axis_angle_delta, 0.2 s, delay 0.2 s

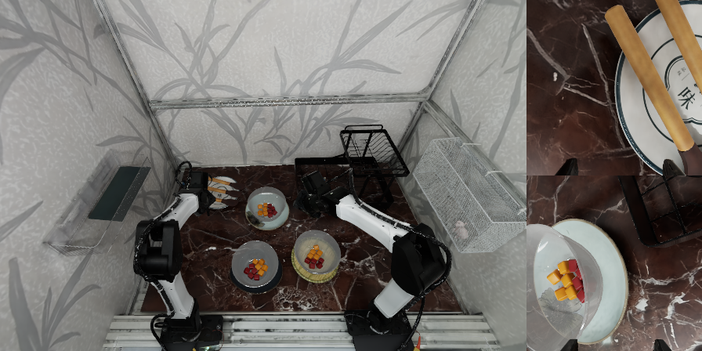R 375 -94 148, 50 28 -82, -32 -82 -47, 45. L 445 314 91, 49 17 -85, 67 -70 25, 49. Camera -132 36 904, 67 1 -75, -3 -100 -4

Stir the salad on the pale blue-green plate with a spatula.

right position: -0.4 5.1 2.3; rotation: 0.46 0.72 -0.51 19.2; gripper: 4.4
left position: 3.9 -2.5 1.1; rotation: -0.72 0.51 0.47 35.3; gripper: 4.8
